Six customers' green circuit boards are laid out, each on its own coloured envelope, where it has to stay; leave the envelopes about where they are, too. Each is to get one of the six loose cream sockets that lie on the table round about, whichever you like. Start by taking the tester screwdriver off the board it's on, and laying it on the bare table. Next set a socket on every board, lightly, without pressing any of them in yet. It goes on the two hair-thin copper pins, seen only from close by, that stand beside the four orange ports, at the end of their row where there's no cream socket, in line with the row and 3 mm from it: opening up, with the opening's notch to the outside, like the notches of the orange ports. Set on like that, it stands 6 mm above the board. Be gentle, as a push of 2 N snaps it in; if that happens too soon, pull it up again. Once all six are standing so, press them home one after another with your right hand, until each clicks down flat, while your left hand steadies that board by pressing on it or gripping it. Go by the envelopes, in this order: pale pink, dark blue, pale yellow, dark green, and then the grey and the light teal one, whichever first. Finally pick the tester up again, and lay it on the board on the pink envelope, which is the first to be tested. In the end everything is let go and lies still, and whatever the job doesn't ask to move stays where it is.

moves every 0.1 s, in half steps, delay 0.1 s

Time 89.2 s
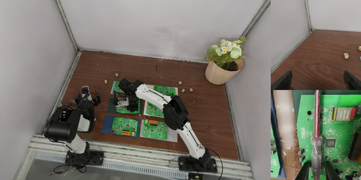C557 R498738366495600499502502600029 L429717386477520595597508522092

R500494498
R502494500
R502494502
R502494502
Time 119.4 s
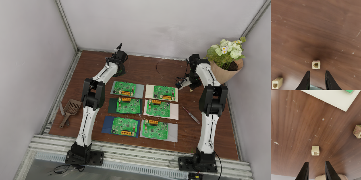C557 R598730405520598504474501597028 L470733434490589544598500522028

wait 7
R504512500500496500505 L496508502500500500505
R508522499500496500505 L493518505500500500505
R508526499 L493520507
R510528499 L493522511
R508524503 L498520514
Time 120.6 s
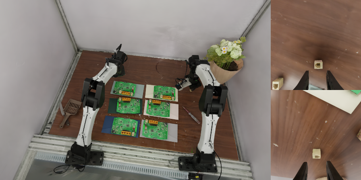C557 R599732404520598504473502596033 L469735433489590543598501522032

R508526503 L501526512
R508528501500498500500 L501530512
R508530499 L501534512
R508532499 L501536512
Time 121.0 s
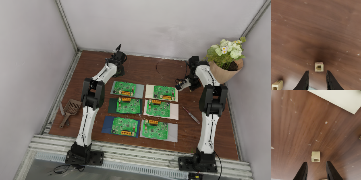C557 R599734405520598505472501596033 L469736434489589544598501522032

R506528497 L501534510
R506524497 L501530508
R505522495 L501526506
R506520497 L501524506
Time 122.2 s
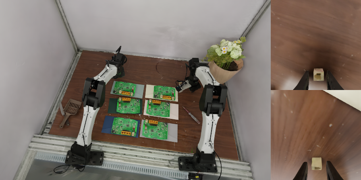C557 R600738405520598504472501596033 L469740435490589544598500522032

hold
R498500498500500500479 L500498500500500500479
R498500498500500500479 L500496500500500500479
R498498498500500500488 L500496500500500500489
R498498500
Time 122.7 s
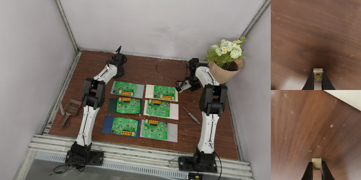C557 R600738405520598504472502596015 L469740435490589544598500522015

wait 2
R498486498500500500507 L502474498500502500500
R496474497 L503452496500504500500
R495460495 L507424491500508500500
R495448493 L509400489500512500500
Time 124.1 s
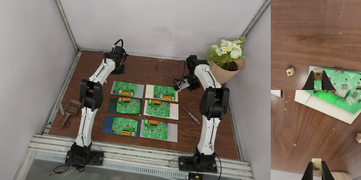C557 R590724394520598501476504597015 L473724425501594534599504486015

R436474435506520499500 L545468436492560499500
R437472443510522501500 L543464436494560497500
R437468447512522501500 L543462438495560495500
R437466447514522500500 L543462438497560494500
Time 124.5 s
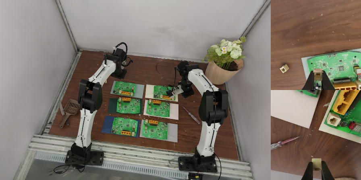C557 R580725381521598497482507598015 L477725416508596526591503459015

R435468448514522500500 L543462438497562492500
R435472444512522501500 L545464436499562492500
R435472446512524503500 L542466434499562490500
R437474443510524503500 L542466432501562490500
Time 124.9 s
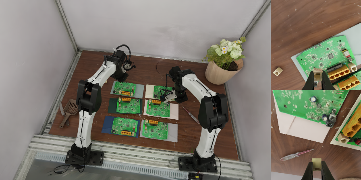C557 R569724371522597497489506599015 L482724408516597518576499435015

R436474441510524503500 L544464434503562488500
R434476440508524503500 L545464436504562485500
R434476436508524503500 L547466436506562483500
R435478433506524503500 L547466436506562481500
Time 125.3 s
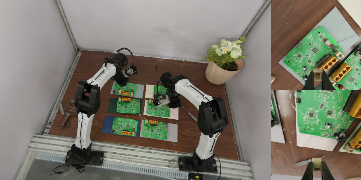C557 R560723363523597498495503600015 L485724401523597512558496419015

R437478429504524503500 L547466438508560481500
R437482429504524503500 L547464440511560478500
R437486429504524503500 L547466438511560476500
R444500436502524504500 L547482440513558474500
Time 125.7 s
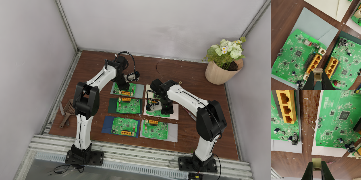C557 R548724352524597498502502600015 L490724391532595503530493405015

R455508447503522506500 L546496446513554474500
R469510461503520506500 L541502455513544478500
R475508477505516505500 L537502469512534480500
R477502491507512507500 L532496482512524482500
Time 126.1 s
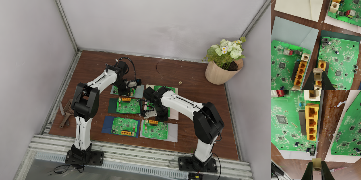C557 R544727344525597495509503600015 L493729384538592496509492401015

R481500494507508507500 L527492489512518484500
R483500496505506507500 L523492487508514485500
R485500496505506505500 L520492485506512487500
R483498496505504505500 L520490485506510487500
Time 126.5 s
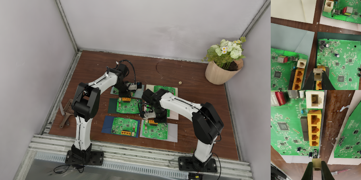C557 R543729343525597496511501599015 L494732384541591497503495400015

R485498496503504506500 L520492485505510489500
R487500496503504506500 L520494483505510489500
R487500496503504506500 L520492485505508489500
R489498495 L518490484503508490500
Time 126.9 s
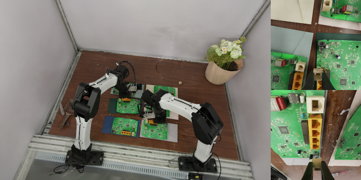C557 R542730343524597496512501599015 L495734384542591497500497400015

R488494497 L516484486501506490500
R488492499 L516482486501506492500
R490492499 L516482484501504492500
R490492497 L514482486501504492500
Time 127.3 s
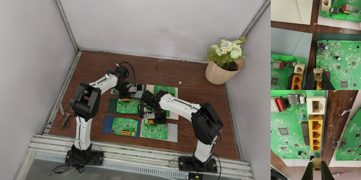C557 R542730343524597496513500599015 L495735384543590497499498400015

R492492499 L512482486501504492500
R494492501 L509482493
R496492500 L506484497
R496492502 L502490500
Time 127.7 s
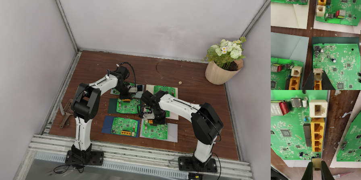C557 R541730342523597496514501599015 L497733382546589497497498400015

R496492502
R498494502
R498496502
hold
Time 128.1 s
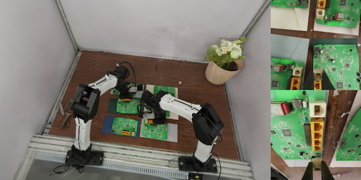C557 R541729342522597497514500599015 L497732382546589497497498400015

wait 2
R498504502 L498506500
R496508502 L498510500
R496512500 L498514500
R498516500 L498516502
R500520498 L498516502
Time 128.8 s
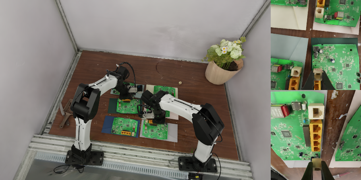C557 R540730343521598498514499599015 L497733381546589497496498400015

R504526498 L499518504
R503528494 L499520504
R503530494495500495500 L499522504
R503528494495500495500 L498520502
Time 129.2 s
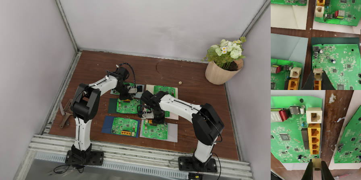C557 R539731343520598499513498599015 L497734382547588498496499400015

R507526493493500495500 L498518502
R509526493493500493500 L498516502
R511526491493500493500 L498516502
R511526491493500493500 L498516502
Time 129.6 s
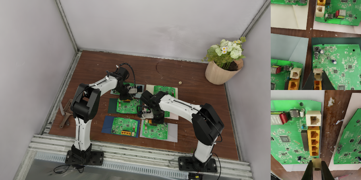C557 R538731344519598500513497599015 L497735382547588498496500400015

R511526491493500493500 L498516500
R509522493493500495500 L498516500
R505514495 L498516500
R505514495 L498516500
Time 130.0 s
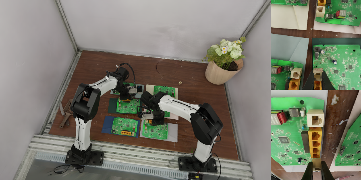C557 R539732343520598499513499599015 L497735382547588498496500400015

R505514495 L498512500
R505512495 L498506500
R505512495
R505512495
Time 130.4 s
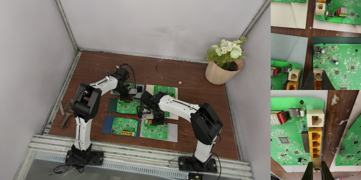C557 R539732343521598499513499599015 L497736382546589497496499400015

R505510495 L498502500498500502514
R507508495 L498502500498500502514
R507504495 L496480502498500502509
R507502495 L495454505
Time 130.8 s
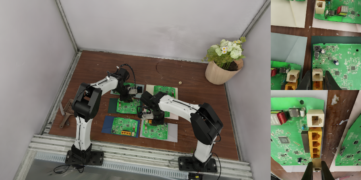C557 R539732343521598499513499599015 L497737381546589496496497400028

R507500495 L486426516502498504500
R509498495 L476410517503498506500
R509498493 L470416516503496506500
R509498493 L447434525503494510500
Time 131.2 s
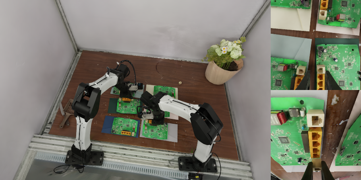C557 R539732343521598499513499599015 L497730384545589496497498400028

R509498493 L429452531504492514500
R511498493 L422458540504492516500
R509500493 L417472546506492515500
R509502493 L417488546502492518500
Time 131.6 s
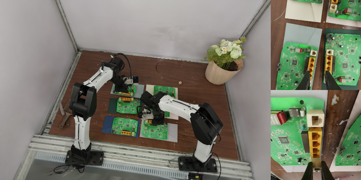C557 R539732343521598499513499599015 L488722391542591501501500400028

R509504493 L417504543500492518500
R509506493 L417506544500492518500
R509506493 L417500544500492518500
R507508491 L419496548502492518500
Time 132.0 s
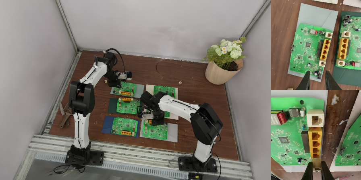C557 R539732343521598499513499599015 L476722400535594504507502400028

R507508491 L419496548502492518500
R509508493 L417498544502492518500
R509508493 L419500542502492518500
R509508493 L420508540500492518500
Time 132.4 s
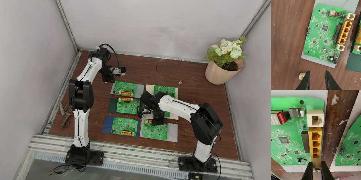C557 R539732343521598499513499599015 L465722409528596509512506401028

R509508493 L426516537500492518500
R509508493 L435522530500492516500
R509508493 L444520523500494514500
R509508493 L460520515499496510500
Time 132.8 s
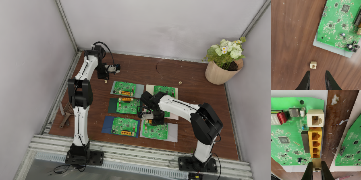C557 R539732343521598499513499599015 L454726416521597511516507402028

R509508493 L471518512499498508500
R509508493 L479518507499498506500
R507508491 L483518508
R507508491 L483516510
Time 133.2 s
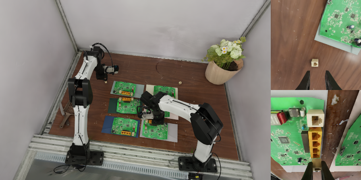C557 R539732343521598499513499599015 L452729417518598509517506402028

R509508493 L483514510
R509508493 L481516510
R509508493 L481518508
R509508493 L484518504
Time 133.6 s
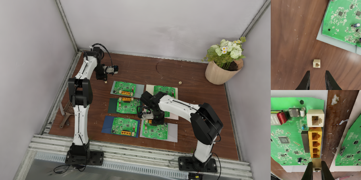C557 R539732343521598499513499599015 L450730419518598511517508402028

R509508493 L486516502
R509508493 L488512499
R509508493 L490510499
R509508493 L490508497
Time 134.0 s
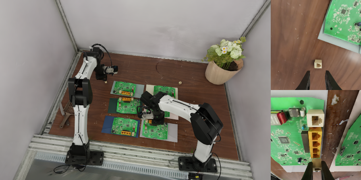C557 R539732343521598499513499599015 L450731419518598511517508402028

R507508493 L490508497
R507508491 L490508497
R509508493 L492504501
R509508493 L496500500
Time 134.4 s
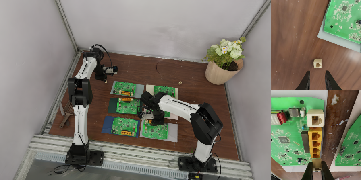C557 R539732343521598499513499599015 L449732419517598510517507402028

R509508493
R509508493
R509508493
R505502495 L502514502500496502505
R503498496 L500526504500492502505
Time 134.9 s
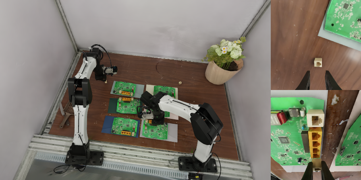C557 R539732343521598499513499599015 L448733419517598511517508402030

R503496496 L500524504500492500500
R504494498 L505522505500494500500
R506492497 L505520507
R506490497 L507522505
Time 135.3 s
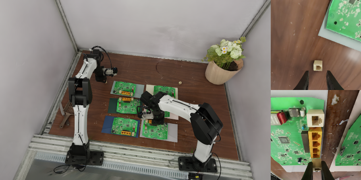C557 R539732343521598498513499599015 L448736419516598510519507402032

R506488497 L506524503
R506486497 L506522503
R508484497 L506514501
R510480499 L506506501
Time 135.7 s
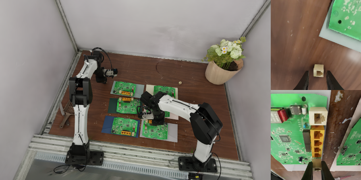C557 R540732342522598497513500599015 L448740419516598510519507402032

R510480499 L506502501
R508480501 L506500501
R506480501 L506500501
R506480503 L506500499
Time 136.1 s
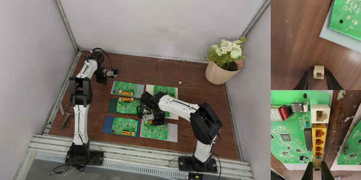C557 R540732342523597496513501599015 L448740420516598511520508402032

R506480503 L504500500
R506480503
R504482503
R500482504
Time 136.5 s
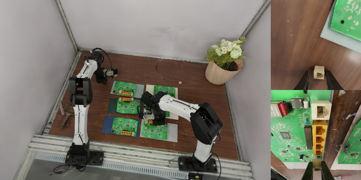C557 R541731342523597495513501599015 L448740420516598511521507402032

R497486504
R497492504
R496498502
hold
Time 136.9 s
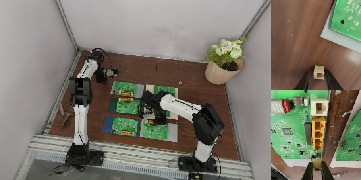C557 R541730342522597497513501599015 L448740420516598511521507403032

hold
R498504502
R496508502
R496514502
R496518502
R496522502
R498524500
R498528498
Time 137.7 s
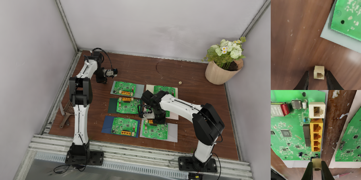C557 R540730343521598498513499599015 L448740420516598511521507403032

R500532496
R500530496
R501528494
R501528494495500495500
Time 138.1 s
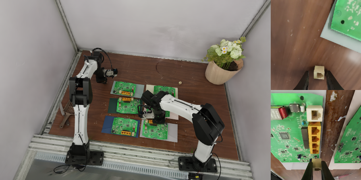C557 R540731343520598499513499599015 L448740420516598511521507403032

R503528492495502495500
R503526492495500495500
R503526492495500495500
R503524494495500495500
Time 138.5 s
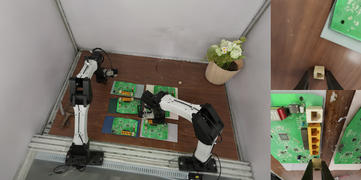C557 R540732343520598498513499599015 L448740420516598511521507403032

R501514496
R500506498
hold
hold
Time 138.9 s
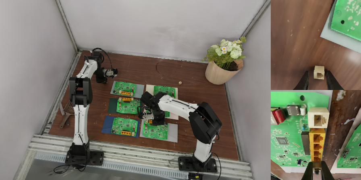C557 R540734343522597496513501599015 L448740420516598511521507403032

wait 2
R502498500502500500514 L500500500500500500479
R502498500502500500514 L500500500500500500479
R500498502502500500509 L500500500500500500488
R498496502
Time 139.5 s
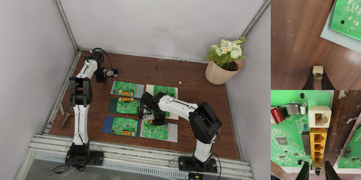C557 R541734342522597496513501599028 L448740420516598511521507403015

R498496502
R498496502
R501476506502502502500 L501478496500500500507
R503454510 L503458492
R511420525504510503500 L507424477
R517392538509514505500 L512390466502504500500
